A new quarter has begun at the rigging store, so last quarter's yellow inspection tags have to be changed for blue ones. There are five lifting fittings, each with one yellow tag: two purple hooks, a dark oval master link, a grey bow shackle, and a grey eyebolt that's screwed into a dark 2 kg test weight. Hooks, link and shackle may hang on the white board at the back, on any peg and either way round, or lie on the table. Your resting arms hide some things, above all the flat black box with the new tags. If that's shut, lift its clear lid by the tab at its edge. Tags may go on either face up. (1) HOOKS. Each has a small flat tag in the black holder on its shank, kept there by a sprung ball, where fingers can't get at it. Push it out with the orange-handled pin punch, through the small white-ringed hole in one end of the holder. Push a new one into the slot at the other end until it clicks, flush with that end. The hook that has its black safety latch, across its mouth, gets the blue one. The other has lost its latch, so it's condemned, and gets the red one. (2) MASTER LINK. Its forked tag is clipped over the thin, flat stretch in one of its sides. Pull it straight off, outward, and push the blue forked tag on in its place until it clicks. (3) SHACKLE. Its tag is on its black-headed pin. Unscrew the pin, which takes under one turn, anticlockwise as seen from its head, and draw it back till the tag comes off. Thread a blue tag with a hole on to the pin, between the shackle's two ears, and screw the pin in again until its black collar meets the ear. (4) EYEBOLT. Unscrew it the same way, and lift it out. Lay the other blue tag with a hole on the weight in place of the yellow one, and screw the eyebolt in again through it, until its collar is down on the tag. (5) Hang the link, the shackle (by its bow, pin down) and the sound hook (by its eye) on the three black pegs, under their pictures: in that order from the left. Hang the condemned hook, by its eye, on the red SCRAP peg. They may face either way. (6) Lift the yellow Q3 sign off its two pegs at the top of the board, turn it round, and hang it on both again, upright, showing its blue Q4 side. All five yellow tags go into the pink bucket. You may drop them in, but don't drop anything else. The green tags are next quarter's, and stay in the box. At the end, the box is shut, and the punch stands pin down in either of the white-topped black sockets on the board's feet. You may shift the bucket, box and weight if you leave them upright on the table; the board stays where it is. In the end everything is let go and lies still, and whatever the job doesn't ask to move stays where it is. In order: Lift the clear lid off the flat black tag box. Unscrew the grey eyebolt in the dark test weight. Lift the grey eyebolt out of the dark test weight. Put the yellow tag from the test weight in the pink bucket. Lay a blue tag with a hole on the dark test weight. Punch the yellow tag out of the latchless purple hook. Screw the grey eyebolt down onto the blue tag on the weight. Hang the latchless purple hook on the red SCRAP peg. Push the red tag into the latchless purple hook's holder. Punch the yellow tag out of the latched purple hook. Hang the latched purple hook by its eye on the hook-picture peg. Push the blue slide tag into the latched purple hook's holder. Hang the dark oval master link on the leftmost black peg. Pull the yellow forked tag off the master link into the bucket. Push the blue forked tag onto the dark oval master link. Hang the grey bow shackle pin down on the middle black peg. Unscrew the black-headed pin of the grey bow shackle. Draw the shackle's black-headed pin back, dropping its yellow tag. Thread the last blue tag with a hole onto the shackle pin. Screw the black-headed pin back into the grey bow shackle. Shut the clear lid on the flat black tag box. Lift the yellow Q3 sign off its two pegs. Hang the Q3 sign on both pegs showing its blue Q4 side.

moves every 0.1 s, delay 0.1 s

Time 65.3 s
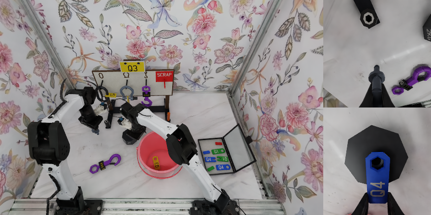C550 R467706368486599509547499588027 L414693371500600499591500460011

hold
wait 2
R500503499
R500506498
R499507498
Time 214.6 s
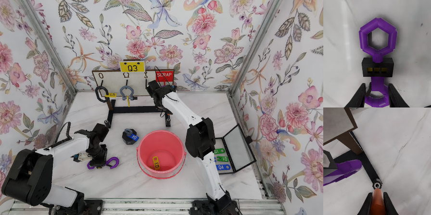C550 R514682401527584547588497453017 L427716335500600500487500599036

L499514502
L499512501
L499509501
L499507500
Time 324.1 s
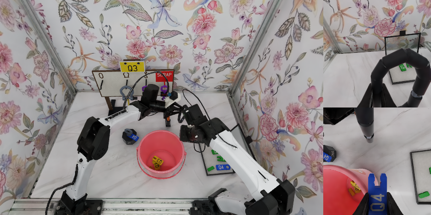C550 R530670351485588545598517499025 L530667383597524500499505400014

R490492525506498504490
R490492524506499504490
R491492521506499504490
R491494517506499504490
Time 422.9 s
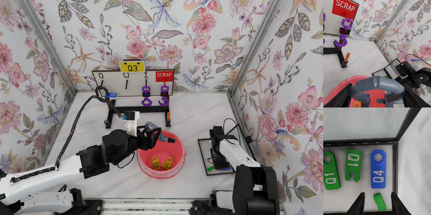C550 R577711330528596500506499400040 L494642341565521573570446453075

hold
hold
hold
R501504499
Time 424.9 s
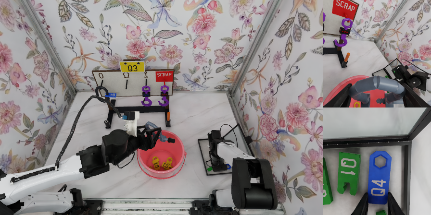C550 R578719332530595503506501400028 L494642341565521573570446453075

R498508493496499502473
R498507492496499502473
R498495492496499502490
R498483492496499502490
R498471494497499502490
R498459497
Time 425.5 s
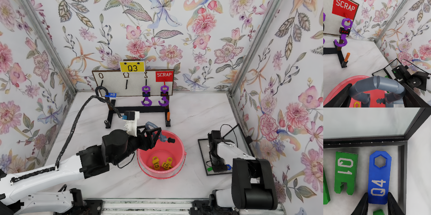C550 R578717330530595500506498400028 L494642341565521573570446453075

R498467500
R498480497
R498492493497499502490
R498494496498499502490
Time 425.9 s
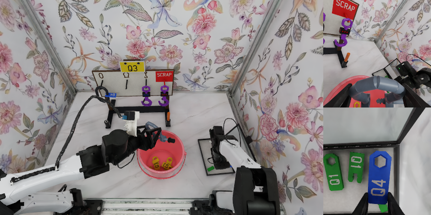C550 R578710330530595501506499400028 L494642341565521573570446453075

R498494500
R498494501
R498494502
R498495503
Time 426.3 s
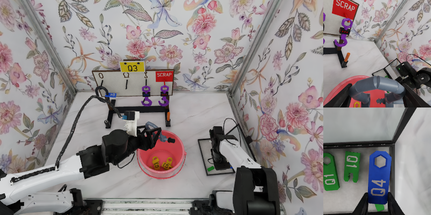C550 R577709330529596500506498400028 L494642341565521573570446453075

R499497502
hold
hold
hold
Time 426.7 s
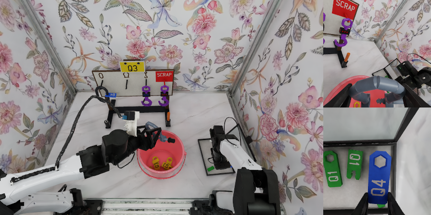C550 R577708330528596501508499400028 L494642341565521573570446453075

hold
R497499505501497502490 L497500499502501503490
R493497509502493503490 L495501499504503507490
R487494516505487506490 L491501497507505513490
R481491522507482508490 L487502496510508519490
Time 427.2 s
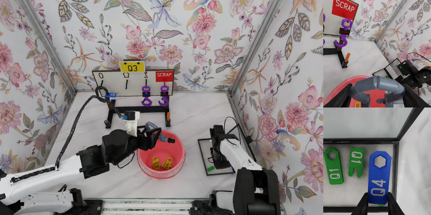C550 R576708331526597503512500401028 L495643340566522572571450450075

R477489526509478509490 L484501495512509522490
R474487529510475510490 L483500494514510524490
R473486530510474510490 L484500493514511525490
R472485531511473510490 L484501492514512526490
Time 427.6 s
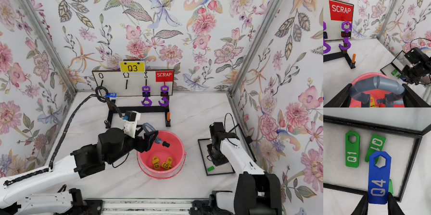C550 R569704337515598513532508406028 L490643339567527569574470440075

R470484532512473509490 L484502493514512526490
R468483532512473509490 L483503492514512526490
R467481532513473508490 L483504492514512526490
R467479532514473508490 L483504492513511526490
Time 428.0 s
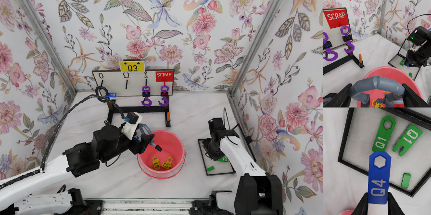C550 R561699345501597524553520418028 L486644338567534566571495430075

R467479531514473508490 L483504492513511526490
R466479530514473508490 L483503492513511526490
R465479530514473508490 L481504492514511527490
R463479529515473507490 L480504493514511527490
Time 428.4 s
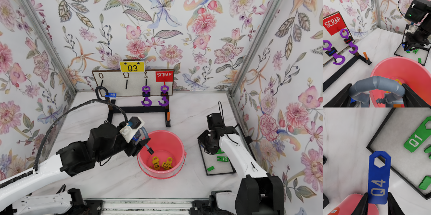C550 R553693352488593534570532436028 L483644336566541563561519424075

R462479528515473507490 L481504492514512527490
R462478528515474507490 L481505492513512526490
R462477528516474507490 L481505492513512526490
R461477527517474507490 L480505492513511526490
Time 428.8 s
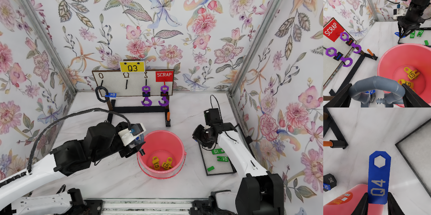C550 R543687358474588539581542459028 L479645334563548562545542421075

R460477524518474507490 L479505492513511527490
R460476523518474507490 L479504492514511527490
R459474522519474507490 L479504493514510527490
R458473522519474507490 L478505493514510527490
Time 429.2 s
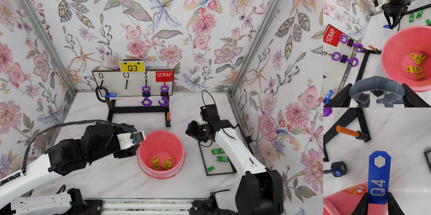C550 R533681362460581542585550484028 L475646333558554561526559424075

R458474520520474507490 L479505493514510527490
R458474519520474508490 L478505492514510527490
R458474517521474508490 L478504493514510527490
R457473515521474508490 L477503493514510527490
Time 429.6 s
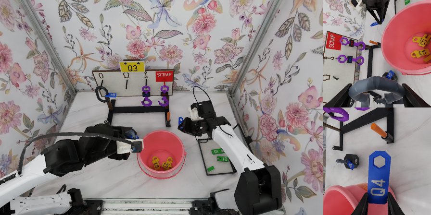C550 R523675365446573542583554511028 L471646331552558563503572431075

R456473513522474508490 L477503494514510527490
R456473511522475508490 L477503494514510527490
R456474510523475508490 L476504494514510528490
R457474508523475509490 L476504494514509528490
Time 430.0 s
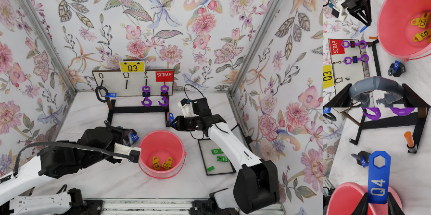C550 R512670366434564539575554538028 L467646330546561565479578442075

R457475506524476509490 L476504494514509528490
R457475505524476509490 L475503495515509528490
R457475502524476510490 L475503496515509528490
R457476501524476510490 L474502496515509528490
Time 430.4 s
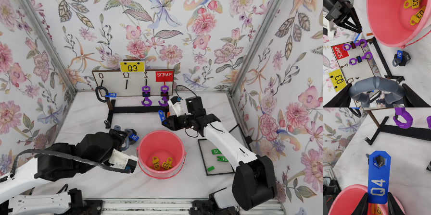C550 R501665366423554533561549562028 L463647328540561568456578456075

R458477499525477510490 L474504496515508529490
R458478497525477511490 L474505497514508529490
R459479495526477511490 L473506497514508530490
R460481493526477511490 L473507498514508530490
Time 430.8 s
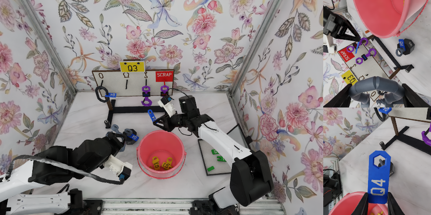C550 R491661364414543526544539581028 L459645327535559573436572472075

R460485490525477511490 L473508497515508531490
R461487487525478511490 L472509497515508531490
R461490485525478512490 L474511498513506529490
R463493483525478512490 L475511500511504526490
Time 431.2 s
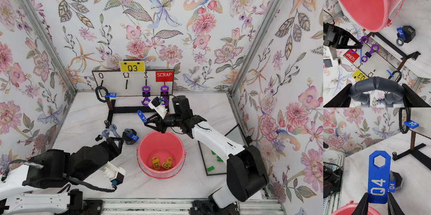C550 R480657360407533516524523594028 L456645325531556577421560488075

R464498480524479512490 L479510501508501520490
R465501478524479512490 L482510502505500516490
R466503476524480512490 L485510502504499513490
R466504475525480513490 L486509502503499511490
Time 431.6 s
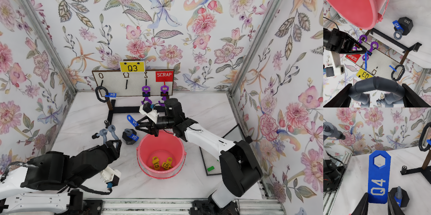C550 R470657354403523503504505600028 L454645325528555579416554493075

R468506475524481513490 L486510502502498510490
R472507476522482512490 L487509501502498510490
R478506480519485511490 L488508501502498508490
R482502481516488510490 L492505501501499506490
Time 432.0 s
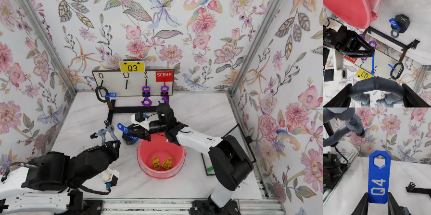C550 R461659347402515491489486598028 L452646325524555580413548493075

R485501483513490509490 L495503501501499503490
R487501483510491507490
R489503486508492506490
R491505489506494504490
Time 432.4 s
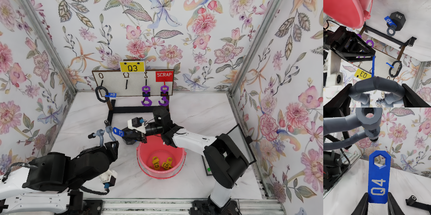C550 R458658343402511485483475595028 L450647325522555581411546493075

R492502491504495504490
R493500492503496503490
R493497492503497503490
R493495493502497503490
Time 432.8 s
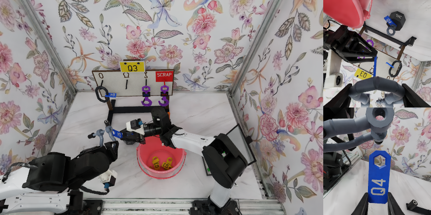C550 R457658342402510483481473595028 L450647325522555581411546493075

R494496494502497503490
R495496497502498502490
R496496498502498503490
R496496498502498502490
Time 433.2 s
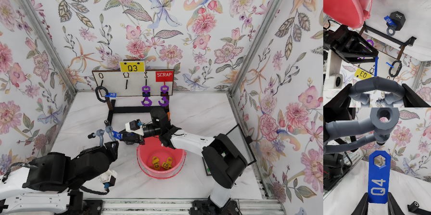C550 R456658341402510483481473594028 L450647325522555581411546493075

R496497497502498502490
R496497497502498502490
R497498497502498502490
R498499498
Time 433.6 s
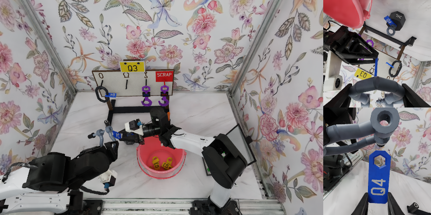C550 R455657340402510482480472594028 L450647325522555581411546493075

hold
hold
hold
hold
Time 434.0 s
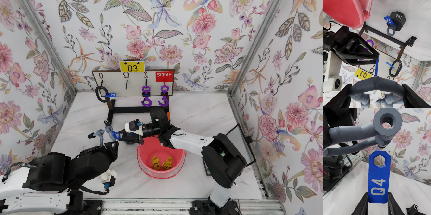C550 R455657340402508481479471593028 L450647325522555581411546493075

hold
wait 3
R499498500
R498497499
R497492499499500501490
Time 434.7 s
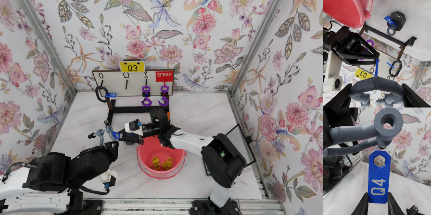C550 R455656340402508481479470593028 L450647325522555581411546493075

R496490498
R496488498498500501490
R496486498497500501490
R496486498496501501490
